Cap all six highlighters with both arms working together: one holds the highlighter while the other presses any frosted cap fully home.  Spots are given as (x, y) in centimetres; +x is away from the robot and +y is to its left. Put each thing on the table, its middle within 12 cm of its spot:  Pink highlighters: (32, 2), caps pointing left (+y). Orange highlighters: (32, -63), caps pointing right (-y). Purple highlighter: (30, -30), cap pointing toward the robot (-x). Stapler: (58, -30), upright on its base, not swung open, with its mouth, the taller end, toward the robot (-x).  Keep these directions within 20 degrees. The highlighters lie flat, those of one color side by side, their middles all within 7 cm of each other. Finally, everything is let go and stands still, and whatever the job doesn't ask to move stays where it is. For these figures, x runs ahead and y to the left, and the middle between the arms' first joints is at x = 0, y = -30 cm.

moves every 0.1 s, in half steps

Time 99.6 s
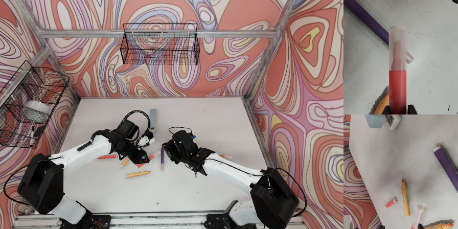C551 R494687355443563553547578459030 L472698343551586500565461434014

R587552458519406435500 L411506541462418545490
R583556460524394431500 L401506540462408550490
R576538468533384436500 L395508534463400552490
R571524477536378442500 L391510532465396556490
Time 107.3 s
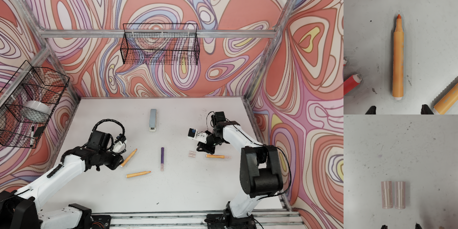C551 R535704362453587512527501596026 L439701346526589538583500444039

L508488509507502495500
L505492507505500496500
L501496503
hold
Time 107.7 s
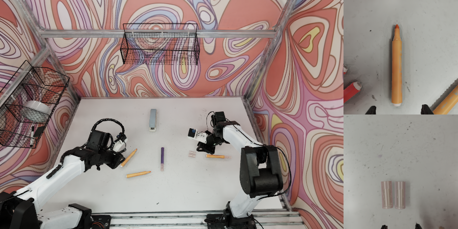C551 R535704362453587512527501596026 L440700347528587540583499444039

hold
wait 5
R497506510504500500500 L504504514504500500500
R492512521509500501500 L509508528510500499500
R486534520504500500500 L515532541510500499500
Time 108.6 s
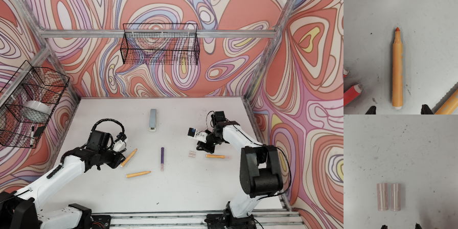C551 R535704364452587515526498596026 L441700349529586542583500444039

R482554511 L520558546507500500500
R485566498491500499500 L522574543502500501500
R489570487485502498500 L523572541
R496552486488502497500 L520554537504498500500
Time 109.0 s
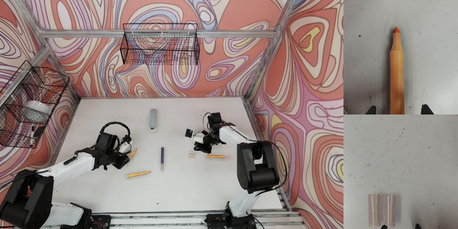C551 R532709366452586515525497597026 L443713352528588538582499443039

R500538488492502498500 L516542532504498500500
R501530487492502498500 L510526527
R502528485491502499500 L507520520503498502500
R502528485489502498500 L504512514
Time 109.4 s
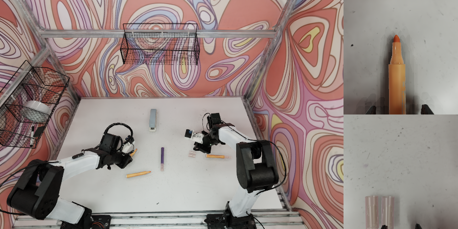C551 R532710366452586516525497597026 L445717355529587539582498442039

R503528483489502498500 L501510510
R500528488491502499500 L498506508
R498524496496502500500 L499506506
R494522503 L497508505
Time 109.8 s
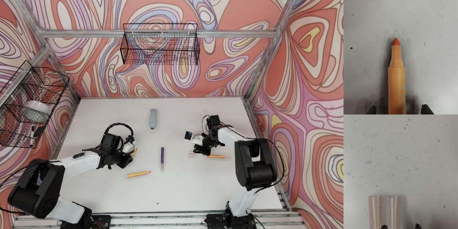C551 R532714364453587513526500597026 L446717355529587539582499442039

R493522505 L497508505
R493526505 L498506503
R494526506 L500502504
R496522507498500499500
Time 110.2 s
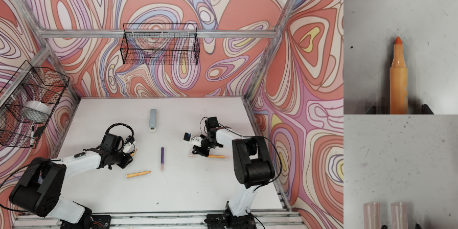C551 R531718365453587513526500597026 L445718355528588539582500443039

R497516505
R498510503
R498502503
R498500503
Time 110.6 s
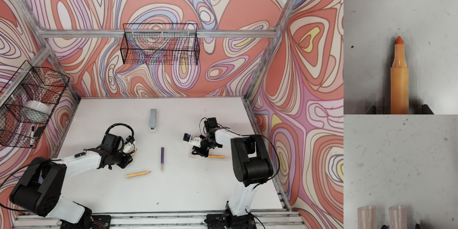C551 R531719365453587512526501597026 L445719355527588539582500443039

hold
hold
hold
hold
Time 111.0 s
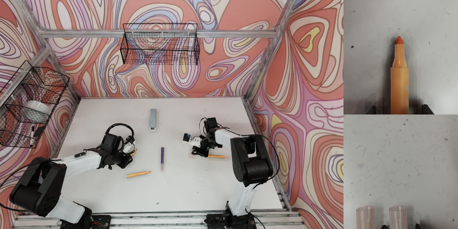C551 R531719365453587512526501597026 L445719355527588539582500443039

hold
hold
hold
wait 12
R500500500500500500475 L501500498500500500460
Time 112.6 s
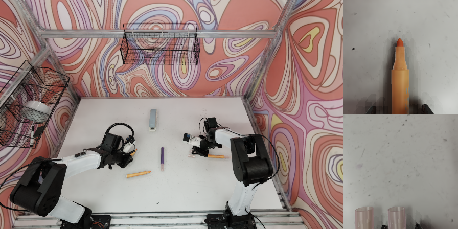C551 R530719365453587512526501597020 L445718356527588540582500443028

R502500501500500500475 L501500498500500500460
R500500500500500500487 L498500499500500500483
R500502500500500500488 L498500499500498500486
R500500500500500500488 L498500499500498500486
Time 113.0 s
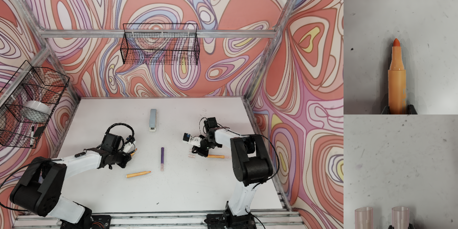C551 R530719365453587512526501597014 L446718356528588540582500443014

R501500498 L498500499500498500486
R500484500 L498484499
R500470500 L498470499
R491436495509496501490 L505436499497508501490
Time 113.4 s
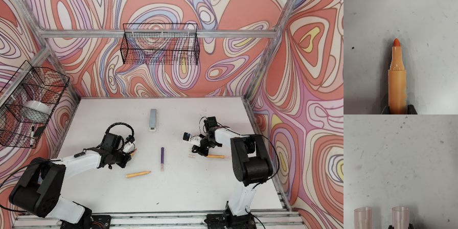C551 R530718366453587512526501597014 L445716356527588539582499443014

R484408488516494500490 L512408500496516502490
R453396473544484500490 L530410492486546504490
R428398465570474499490 L547432474475572507490
R407422453589468494490 L562462457467600504490
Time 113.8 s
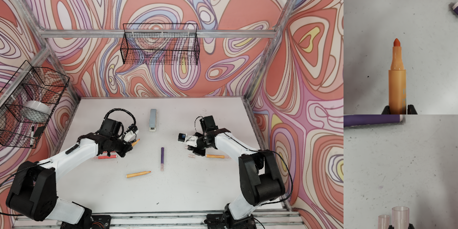C551 R521704360451583526514478597014 L451699362534588534570501429014

R400438461601470489490 L570484443462616501490
R405444489598480490490 L573490434464620491490
R412440512590488492490 L577484431470616480490
R428444532568500498490 L575484435475590479490
